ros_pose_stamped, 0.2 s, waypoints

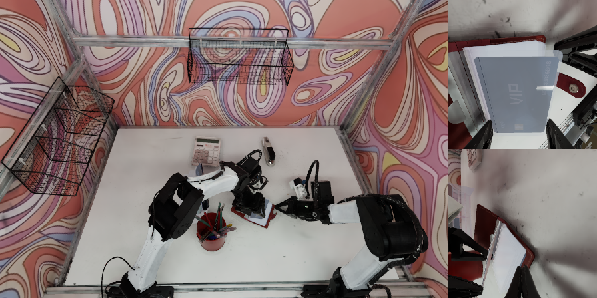R 301 -164 27, 35 73 -59, 5 -64 -77, 0. L 270 -75 39, -24 -47 -85, -37 -77 53, 56. Camera -115 59 891, 63 -2 -77, -1 -100 1
right_pose: {position: {x: 0.3015, y: -0.1637, z: 0.0266}, orientation: {x: -0.889, y: 0.052, z: -0.171, w: 0.422}}
right_gripper: {position: 0.0000}
left_pose: {position: {x: 0.2698, y: -0.0753, z: 0.0391}, orientation: {x: 0.938, y: -0.215, z: -0.068, w: 0.265}}
left_gripper: {position: 0.0556}

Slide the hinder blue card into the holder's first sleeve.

right_pose: {position: {x: 0.3034, y: -0.1605, z: 0.0267}, orientation: {x: -0.889, y: 0.051, z: -0.171, w: 0.422}}
left_pose: {position: {x: 0.2689, y: -0.0743, z: 0.0371}, orientation: {x: 0.939, y: -0.214, z: -0.069, w: 0.261}}
left_gripper: {position: 0.0530}
